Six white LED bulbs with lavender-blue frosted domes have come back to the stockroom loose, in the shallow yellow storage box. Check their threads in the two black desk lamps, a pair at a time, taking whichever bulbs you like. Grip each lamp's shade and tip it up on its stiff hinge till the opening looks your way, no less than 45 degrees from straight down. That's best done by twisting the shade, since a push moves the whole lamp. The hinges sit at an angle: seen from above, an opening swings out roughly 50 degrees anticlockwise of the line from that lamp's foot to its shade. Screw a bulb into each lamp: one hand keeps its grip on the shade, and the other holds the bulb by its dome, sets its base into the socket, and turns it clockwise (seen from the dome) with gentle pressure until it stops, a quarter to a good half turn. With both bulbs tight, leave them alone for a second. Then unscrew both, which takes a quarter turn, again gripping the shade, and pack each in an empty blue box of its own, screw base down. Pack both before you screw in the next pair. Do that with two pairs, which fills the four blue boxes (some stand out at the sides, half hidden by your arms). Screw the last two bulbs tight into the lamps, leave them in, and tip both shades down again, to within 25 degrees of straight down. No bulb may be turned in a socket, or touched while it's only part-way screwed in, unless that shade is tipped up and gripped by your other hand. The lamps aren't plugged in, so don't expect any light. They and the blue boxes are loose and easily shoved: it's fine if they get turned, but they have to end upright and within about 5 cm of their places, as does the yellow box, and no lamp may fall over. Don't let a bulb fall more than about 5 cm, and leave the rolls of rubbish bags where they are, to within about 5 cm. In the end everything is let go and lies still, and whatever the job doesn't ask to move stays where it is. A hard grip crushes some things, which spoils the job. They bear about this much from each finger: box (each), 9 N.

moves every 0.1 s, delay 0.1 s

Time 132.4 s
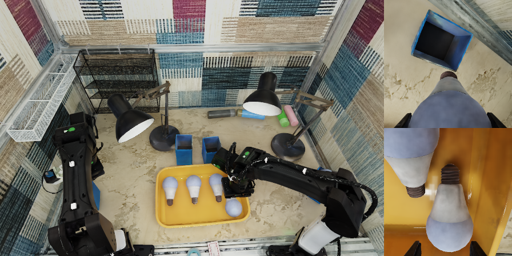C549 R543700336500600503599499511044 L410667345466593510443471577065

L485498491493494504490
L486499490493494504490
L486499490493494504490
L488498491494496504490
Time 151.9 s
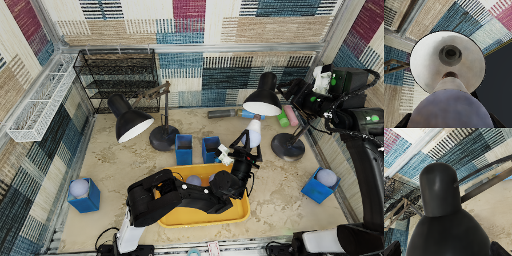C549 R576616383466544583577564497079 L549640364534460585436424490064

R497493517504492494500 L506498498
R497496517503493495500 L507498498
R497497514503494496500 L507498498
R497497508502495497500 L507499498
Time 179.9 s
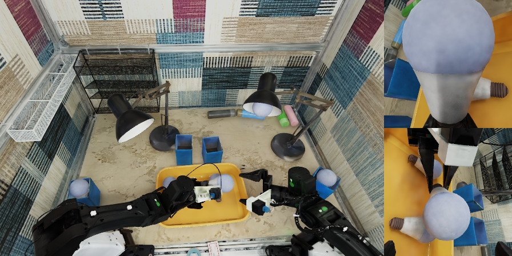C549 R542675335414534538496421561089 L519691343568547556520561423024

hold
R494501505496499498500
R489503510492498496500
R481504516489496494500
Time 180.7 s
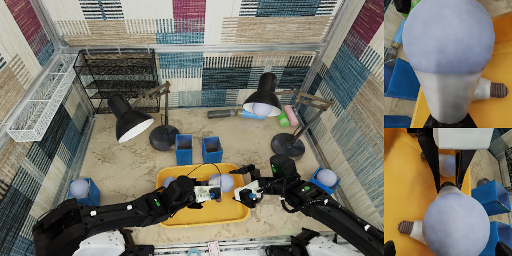C549 R535682341416548525485435575089 L519691343568547556521561423024

R485495505498496499500
R487494505499497499500
R490492503
R490492503501498500500
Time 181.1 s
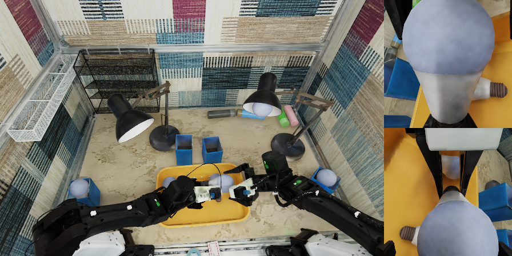C549 R532684342417552520481439577089 L519691342568548556521561423024

R490492504501498500500
R490494505500498500500
R489494505500498500500
R491492504
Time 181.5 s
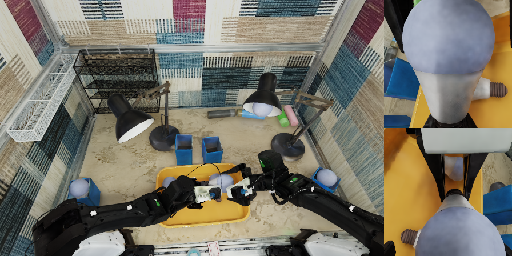C549 R530686342417554517479442579089 L519691342568548556521561423024

R492489503502498501500
R494487503503499501500
R494487503503499502500
R495489502503499501500
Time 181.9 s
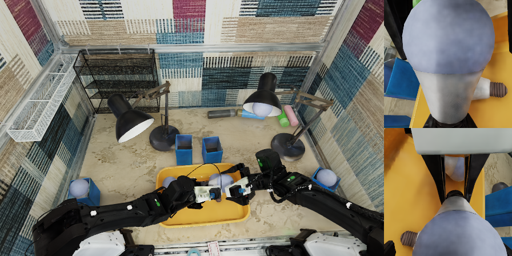C549 R529686343417554517478442579089 L519691342568548556520561423024

R495490502503499501495
R496491502502499501495
R498495502502500500490
R499499501500500500490
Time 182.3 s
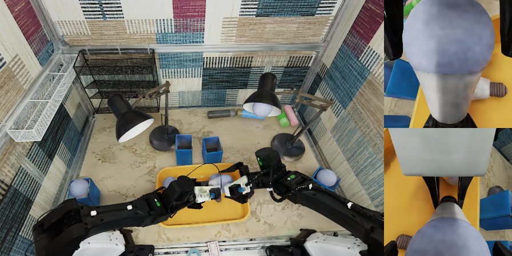C549 R528683343416552517478440577081 L519691342568548556520561423024

R500501500500500500490
R500501500500500500490
R500500500500500500490
R500500500500500500490
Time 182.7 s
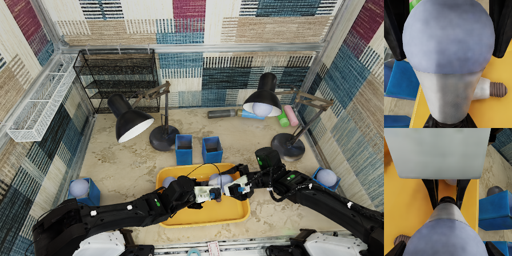C549 R528683343417553517478440577066 L519691342568548556521561423024

R500500500500500500490
R500500500500500500492
R500500500500500500495
R500500500500500500495 L500500500500500500533
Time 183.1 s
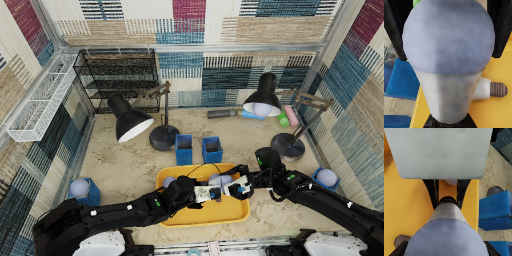C549 R528683343417553517478440577064 L519691343568548556521561423024

R500500500500500500505 L499500500500500500533
L499500500500500500522
hold
L491494493
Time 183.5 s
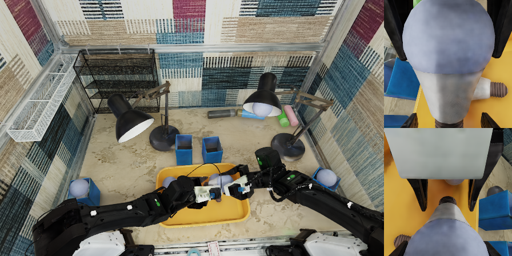C549 R528683343417553517478440577064 L519691343568548556521561423056

L482488485
R496498502504500500500 L472478488497498499500
R492495504507499500500 L465476494493495498500
R490494505509498501500 L467486499490494501500
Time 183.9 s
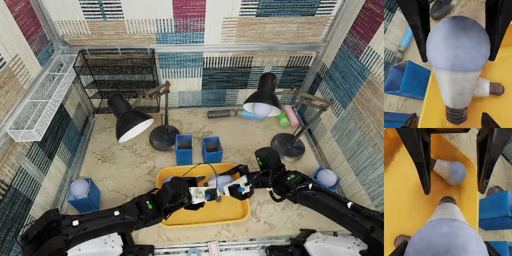C549 R527684343417553517477440576064 L514681340570543557525561424056

R485490509513498501500 L468488503486493500500
R481485512517497502500 L469488503484494499500
R478481513519497503500 L468485504483493497500
R477478515521498504500 L468481500483493495500
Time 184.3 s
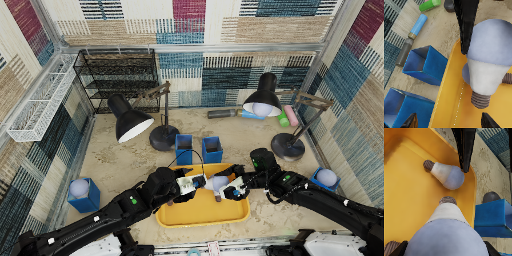C549 R522682343416551519474432569064 L504673344565546560535552422056

R476476516523499505500 L468481496483493493500
R476476515522499505500 L470484494483494493500
R474474516523500505500 L469484491483493492500
R473471517524500506500 L470484489483492491500
